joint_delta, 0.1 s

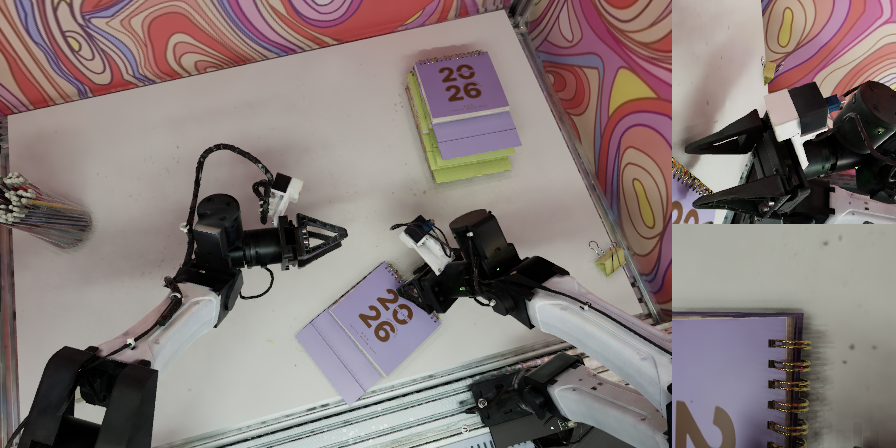R joints 16 77 28 -17 -29 0, 224 -158 25, 22 56 -80, 43 -79 -44, 50. L joints -29 113 55 34 66 -67, 311 -39 128, -10 -98 -15, -3 -15 99, 59. Camera 142 4 790, 28 -7 -96, -25 -97 0

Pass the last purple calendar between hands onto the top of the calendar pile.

R509507492493508508494 L500500500500500500501
